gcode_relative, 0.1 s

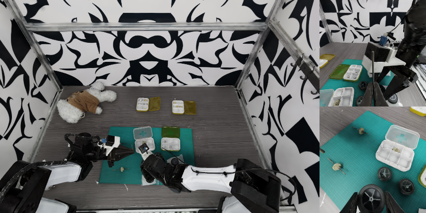R 212 8 80, 57 46 -69, 61 -79 -2, 38. L 228 66 167, 7 -99 -8, -100 -7 1, 1. Camera -109 -33 892, 62 -3 -79, -2 -100 2

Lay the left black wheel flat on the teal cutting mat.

T1 G91 G1 X1.2 Y-2.6 Z-4.6 A-0.7 B0.5 C-4.4 S31.0
T2 G91 G1 X0.0 Y0.0 Z0.0 A0.0 B0.0 C0.0 S0.0
